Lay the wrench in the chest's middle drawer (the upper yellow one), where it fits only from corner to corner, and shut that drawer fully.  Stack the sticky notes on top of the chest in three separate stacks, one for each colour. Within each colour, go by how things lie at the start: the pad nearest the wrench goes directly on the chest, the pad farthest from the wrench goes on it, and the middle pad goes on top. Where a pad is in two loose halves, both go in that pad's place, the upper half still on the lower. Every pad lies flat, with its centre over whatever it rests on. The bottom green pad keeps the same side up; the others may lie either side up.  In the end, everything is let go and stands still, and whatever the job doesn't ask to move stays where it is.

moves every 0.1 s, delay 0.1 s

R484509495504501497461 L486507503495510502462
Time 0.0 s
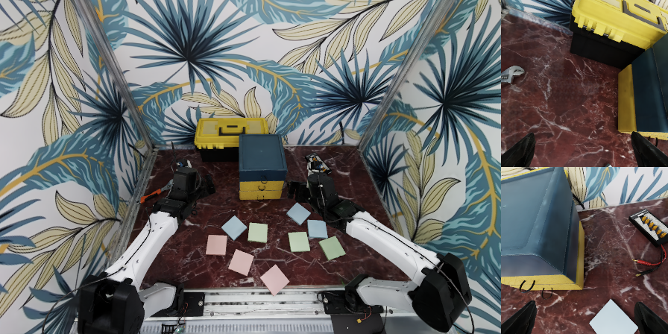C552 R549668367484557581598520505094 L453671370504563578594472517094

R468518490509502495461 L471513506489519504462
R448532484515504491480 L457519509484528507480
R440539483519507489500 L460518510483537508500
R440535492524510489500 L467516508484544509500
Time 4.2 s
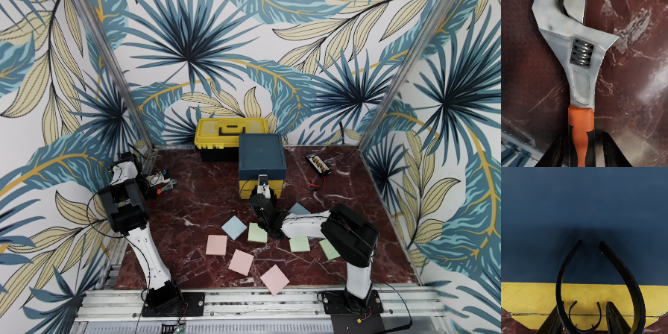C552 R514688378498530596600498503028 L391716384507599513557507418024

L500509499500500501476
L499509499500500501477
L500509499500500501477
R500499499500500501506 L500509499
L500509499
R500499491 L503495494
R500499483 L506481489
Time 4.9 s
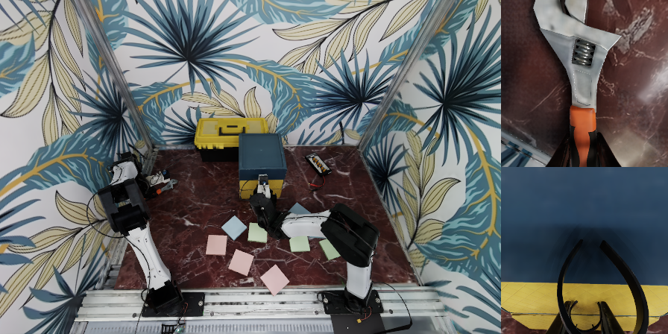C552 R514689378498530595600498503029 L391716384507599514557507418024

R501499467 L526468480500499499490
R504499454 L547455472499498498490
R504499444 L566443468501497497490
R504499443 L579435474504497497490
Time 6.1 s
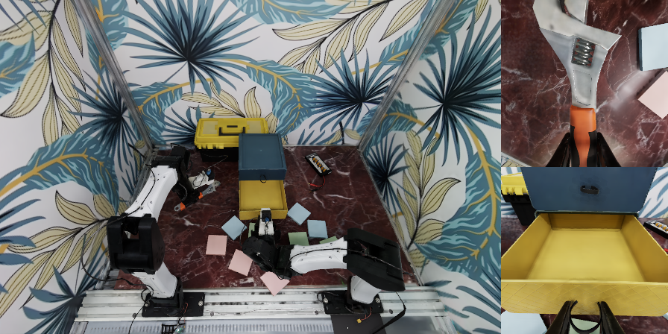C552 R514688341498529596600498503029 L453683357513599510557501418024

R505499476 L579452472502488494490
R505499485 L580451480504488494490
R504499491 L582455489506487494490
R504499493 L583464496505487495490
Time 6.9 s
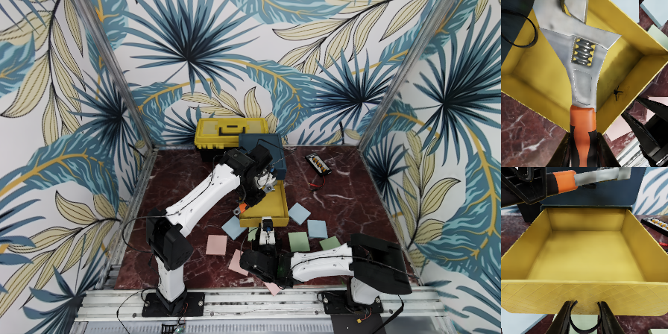C552 R515688335498529596600499503029 L509667349517598512561499421024

R503499498 L509517509495492506490
R502499499 L497522513495493508490
L497510510498495504490
L498496506502497500490
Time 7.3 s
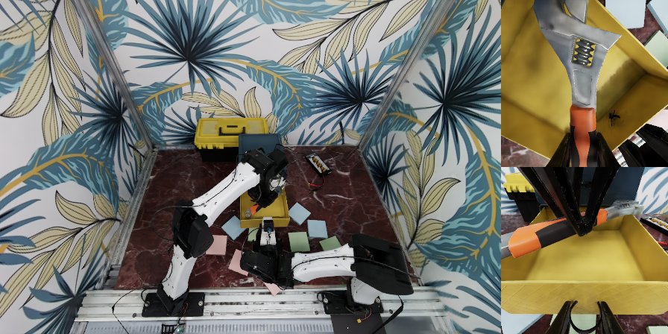C552 R515688335498529596600499503029 L511679351506600503565498424024

L500485504504498497490
L502482503505498496490
L502482503505498496490
L501482503505498496490
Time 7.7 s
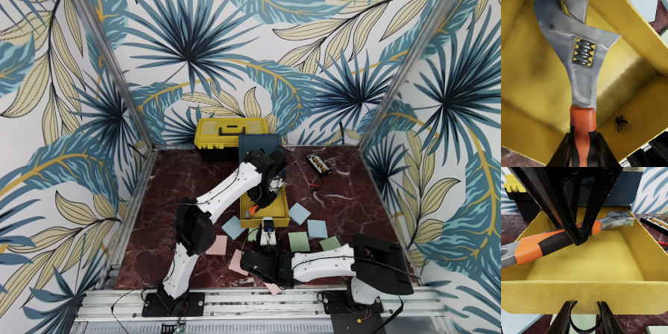C552 R515688335498529596600499503028 L511679351505600502566498425024

L501483503505499497490
L500485502504499497490
L500487501504500498490
L500490500502500498490
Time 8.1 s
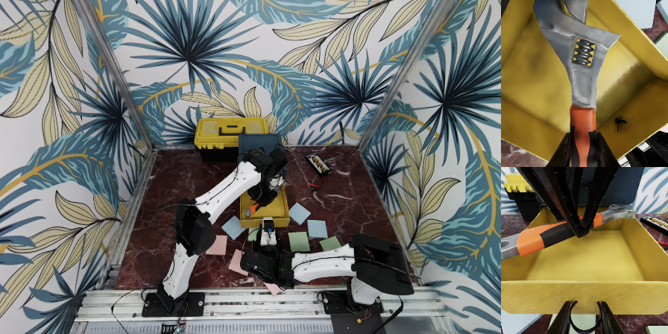C552 R515688335498529596600499503028 L511676352507600505567499426024

L500494500
hold
L500502499
L500502499
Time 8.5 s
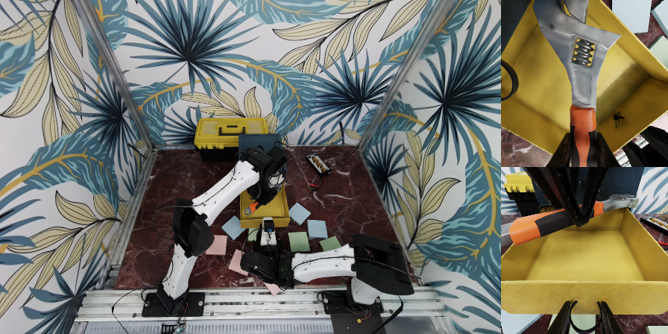C552 R515688335498529596600499503028 L511674352508599507567499426024

L500502499
L500502499
L500502499
L500502499
L500502499
L500502499
L500502500
L500502500
L500502500
L500502500
L500502500
R500499500501500499520 L500506501498499503490
R500499500501500499520 L500510503496497505490
R499500500500500500512 L500516504496497505490
R498502501 L501524504497498504490
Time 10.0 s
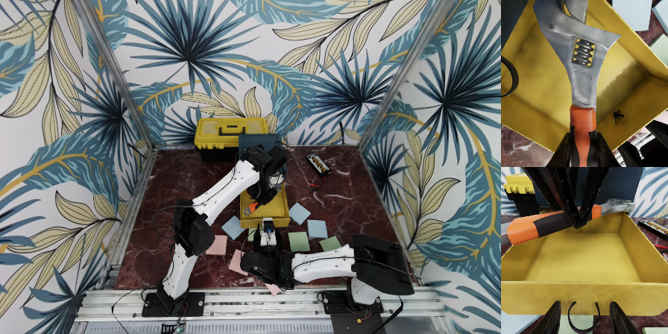C552 R516688335499528596600496502047 L511674352507600506567499426024

R498503500 L500530502497499503490
R498502500 L501532503498499502490
R498502500 L503530506
R498502500 L504529509502499498490
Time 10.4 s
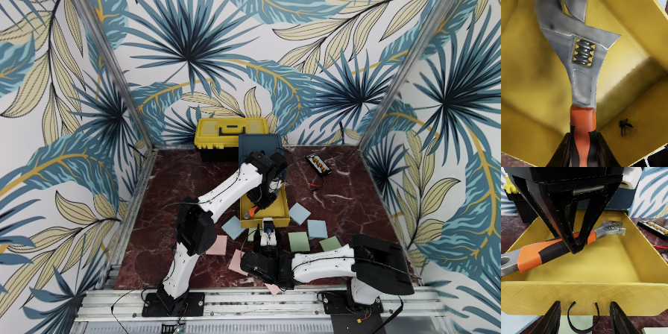C552 R516688335499527596600496502048 L510683351503600501567499426024

R498502500 L504529510503499498490
R498502500 L504527511504499497490
R498502500 L505514511505499496490
R499502501 L504507510504499497490
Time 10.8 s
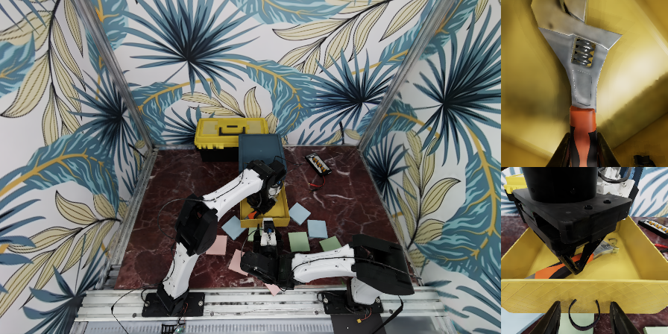C552 R516688335498528596600498502048 L510693352503600502568500427024

R499501501 L502504507
L501502504
L500502503
L500502503
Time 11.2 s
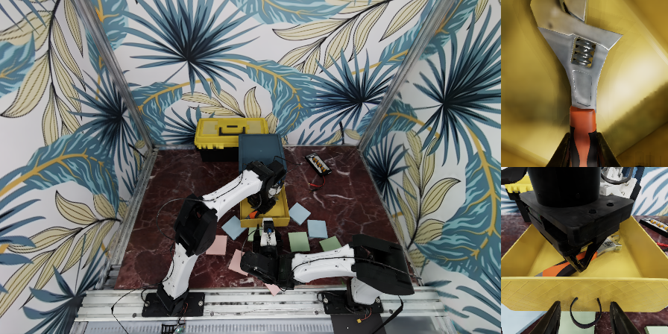C552 R515688335498529596600498503048 L511693353504600503568500427024

L500502503
L500502502
L500502501
L500502500
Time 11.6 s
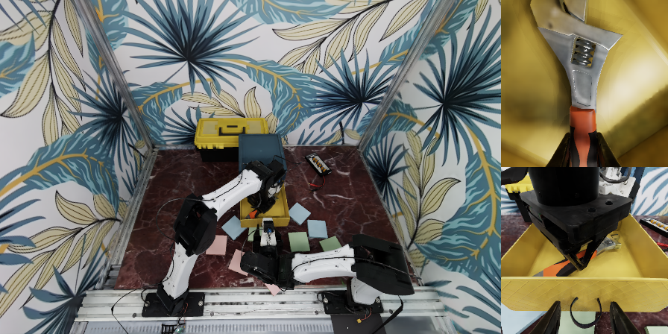C552 R515688335498529596600498503048 L511693354505600504568500427024

L500502499
L500502499
L500502499
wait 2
L500501500500500500519
L500501500500500500519
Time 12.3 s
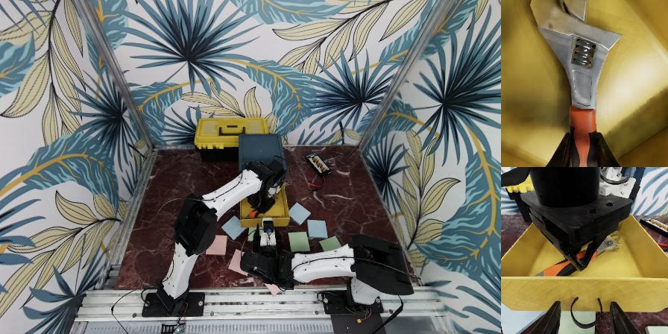C552 R515688335498529596600498503048 L511694354504600504568500427025

L500501500500500500516
L499501499
L498501498
L498501498
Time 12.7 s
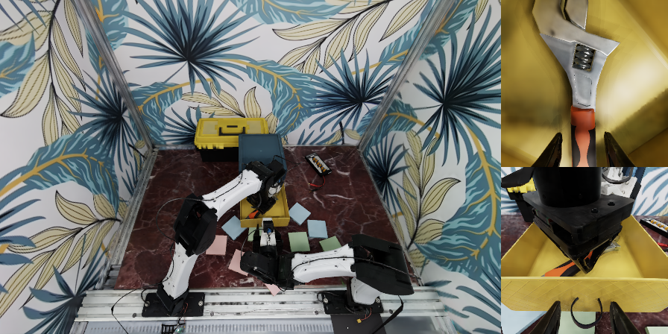C552 R515688335498529596600498503048 L511694354505600504568500427042

L498501498
L498501498
L498487498
L498472498
L497451497502500498500
L496438496504500496500
L480446490507496493540
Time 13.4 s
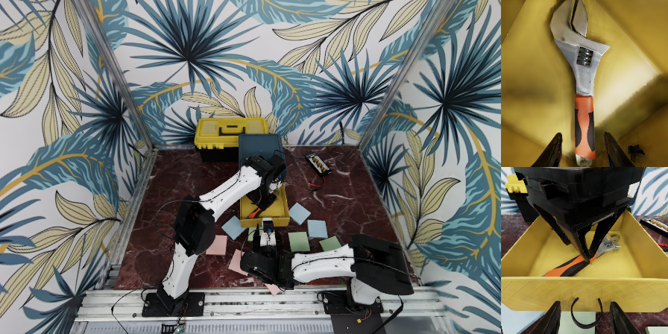C552 R515688335498529596600498503048 L511685355507600506568500427042

L466453486510492490540
L451467485514487487533
L450477493519483483513
R500499509 L447486498525480481507
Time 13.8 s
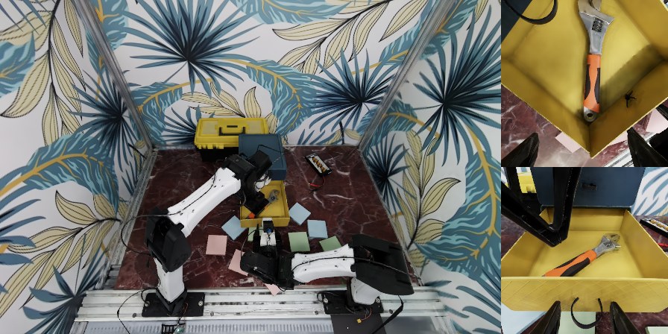C552 R515688335498529596600498503048 L495672346515598517576500435093

R500499519 L445488503530478480500
R499499530 L449485507532478481500
R499500535 L455480512532480482500
R498500539 L478481517524487487500
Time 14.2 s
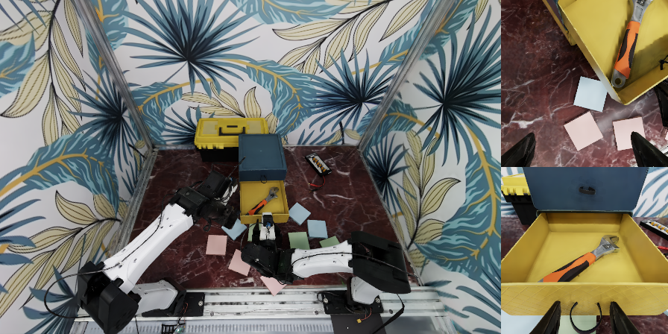C552 R515688342500528596600498501048 L474672341523587544588501453093

R496499541 L494485518515493492500
R494497546500497501500 L506488518509497496500
R491494550500496502500 L506493515505498497500
R490493553501496502500 L505495511504499498500
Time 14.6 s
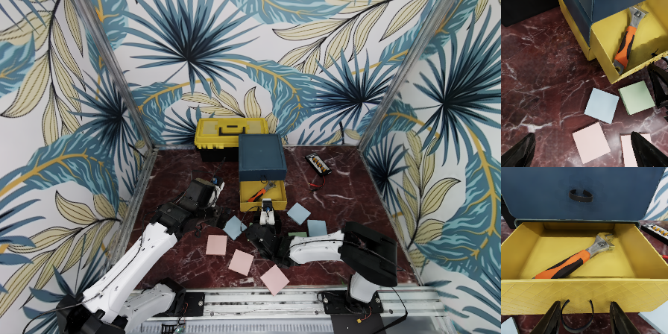C552 R516689357502530595600496500048 L471670343524581554591500459093

R490492554501496502500 L504496510504499499500
R490493545501496502500 L504496508503500499500
R491493537501495502500 L502497505
R491495526501495502500 L501498503
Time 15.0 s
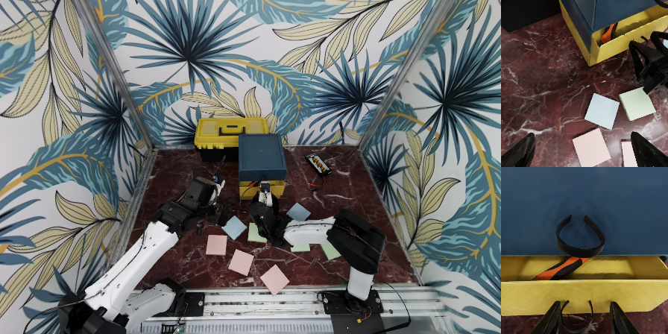C552 R516688373502530595600496499048 L472669345525579556591500459093

R492496522501496502500 L501498501
R493497514501496502500
R494497508501497503500
R495497503501497503500
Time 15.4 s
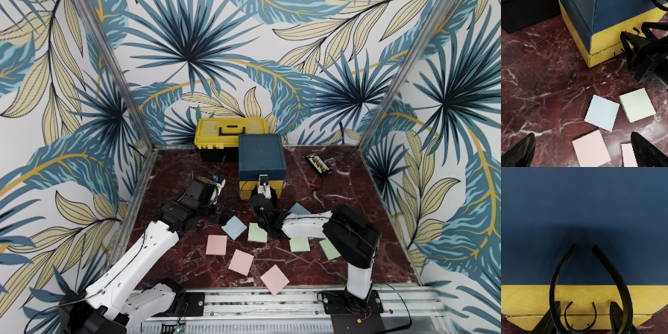C552 R515688378500530595600496502048 L472669345525579556591500459093

R496497503501498503500
R497497503501498503500
R498497503
R498497503
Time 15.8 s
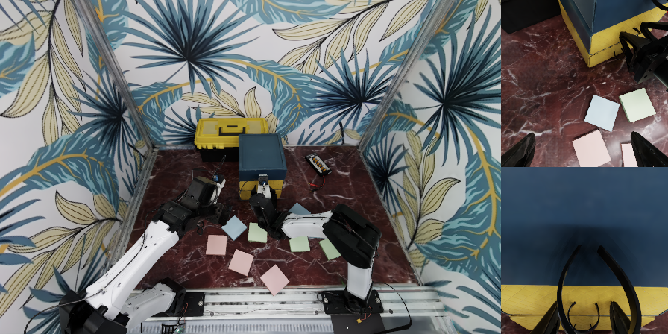C552 R514688378498530595600497503048 L472669345525579556591500459093

R499498502
R500498502
R500498502
hold
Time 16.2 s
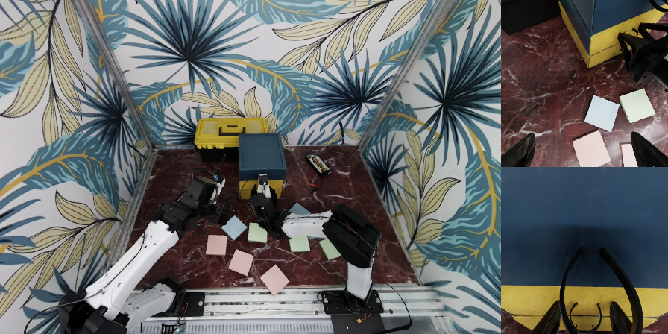C552 R514687378497529596600498504048 L472669346525578557591500459093

hold
hold
hold
L496509490502511499500
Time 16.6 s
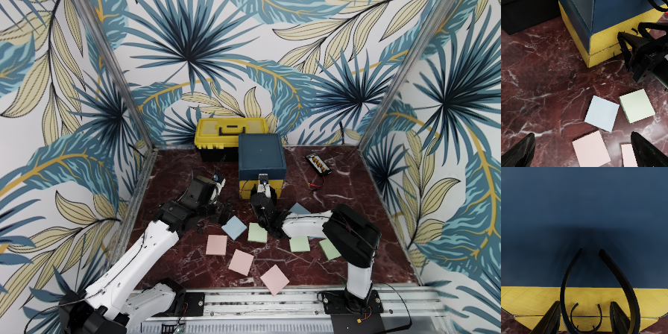C552 R513687378497529596600499504048 L472669346525578557591500459093

L492518481504521498500
R501500484 L491527475506530496500
R502500468 L496529473507536495500
R506504446498497499540 L504528477508541494500
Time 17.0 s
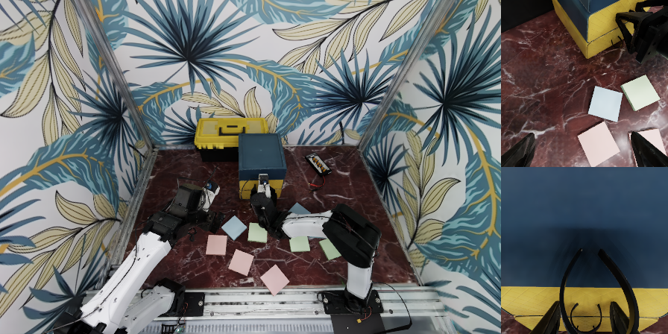C552 R514688377497529596600498504048 L466676340535577553584499446093

R509503429496493499540 L508528477508543493500
R514503419494488500527 L511529477509545491500
R519507416492486500507 L511530476509546490500
R522515414490484498500 L512530477508545489500
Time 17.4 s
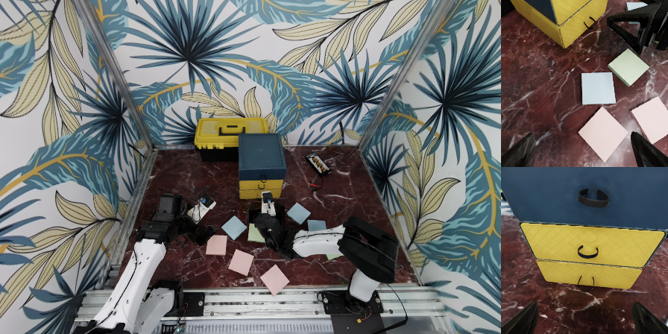C552 R516690357487533594599498515092 L464684336553574543565498424093

R521521412488482496500 L511529476508543488500
R522525412487481494500 L511529473507541487500
R524527413487481493500 L509528471506539487500
R526529420488482491500 L508525472506537486500
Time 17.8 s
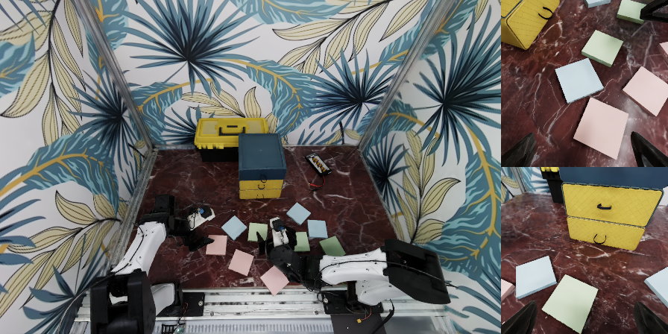C552 R520692325463541583592503539093 L463698332571568517528495404093

R529530428489485489500 L507522474505535486500
R532530438491488488500 L507508481506525488500
R534528444494490488500 L508498485505515490500
R536526451496492488500 L508490487503507491500
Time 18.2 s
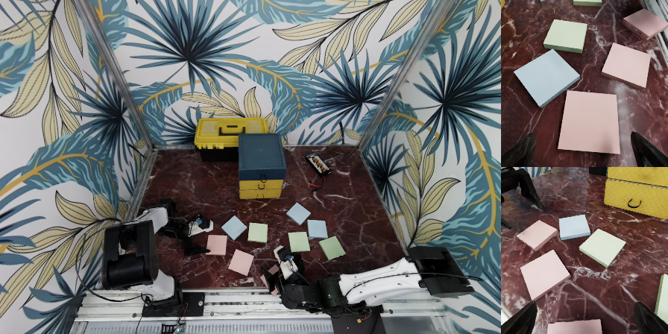C552 R522698301448552568581505558093 L463706328577563499500499400093

R535523456498494488500 L507490489500503492500
R531516477500499490500 L507491490498501493500
R524508496503503493500 L506492490496500493500
R518501508504505496500 L506493491496499494500
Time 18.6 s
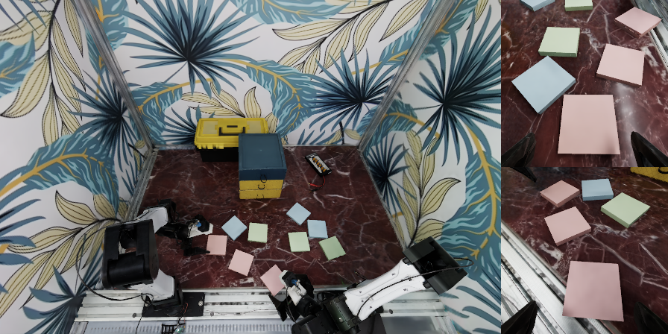C552 R528704288446559560576503565093 L464704327579561498497502400093

R513498508505503497500 L504495493496499496500
R511498507505502497500 L503498495497499497500
R510497507505502497500 L501500496
R509497506505501497500 L500501497
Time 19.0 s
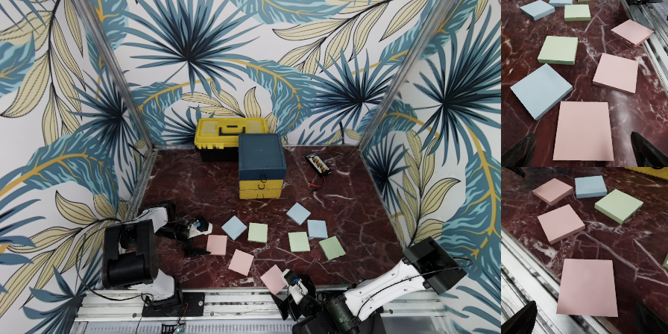C552 R529704288448559561577503563093 L465703326582558497497499400093

R507498504504501498500 L500502497
R504499502 L500502498
R502500500
hold
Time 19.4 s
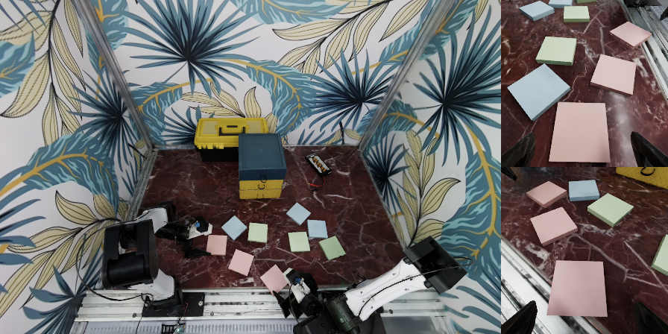C552 R531703290450558564579500562093 L465703325582557497498498400093

hold
hold
hold
L502507505
L505513508501501501500
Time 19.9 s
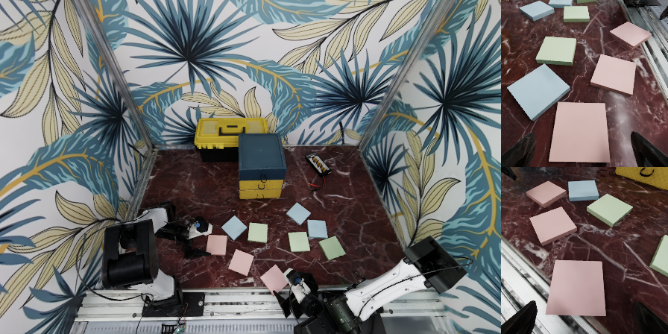C552 R531703290450558564578499562093 L465703325582557497498498400093

L507518508
L508521507
L507521506500501501500
L506520506
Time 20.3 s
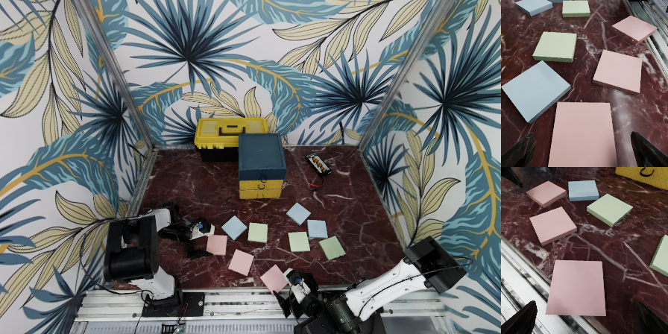C552 R531703290450558564578499562093 L467708326582558496496498400093

L504519506
L504518504
L503517503
L503517502
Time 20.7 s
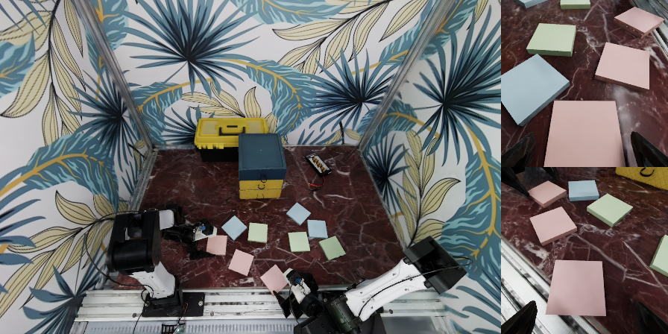C552 R531703290450558564578499562093 L468713326582558496496498400093

L502514502
L502511501
L501508501500500500473
L501507500499500501473
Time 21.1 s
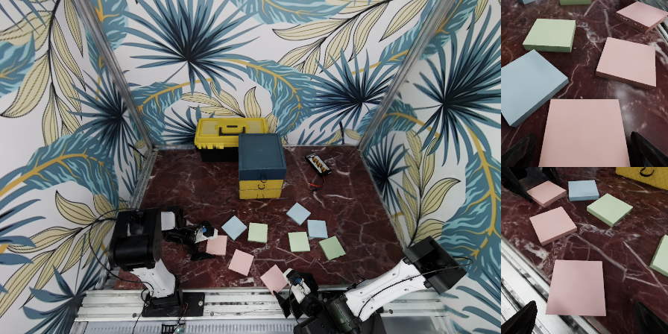C552 R531703290450558564578499562093 L469715327582557497496500400087

L500507499498500501485
L500507499498500502493
L500507499498500502493
L500507499498500502493
